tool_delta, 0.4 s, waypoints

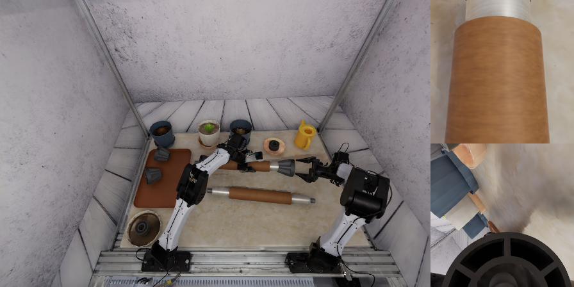R 388 832 527, -75 41 52, -1 78 -63, 67. L 164 849 559, 73 68 3, -13 18 -97, 60. Camera 924, -4 76 65, 100 5 0

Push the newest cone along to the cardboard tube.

R487508513500500500501 L501499499501500501459
